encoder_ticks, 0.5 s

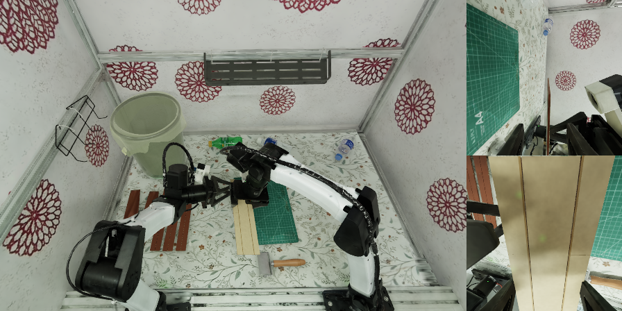R joints 45 116 113 -78 -12 46, 272 21 178, -1 25 -97, 1 -97 -25, 67. L joints -15 93 45 17 56 -62, 334 68 175, 24 -93 -27, 2 -28 96, 43. Camera -104 68 878, 64 -3 -77, -7 -100 -2
2563,3371,3333,1163,1914,2575,67,1876,3102,2565,2244,2684,1341,43

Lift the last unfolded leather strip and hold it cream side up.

2562,3366,3337,1161,1914,2571,61,1833,3122,2563,2329,2644,1293,42
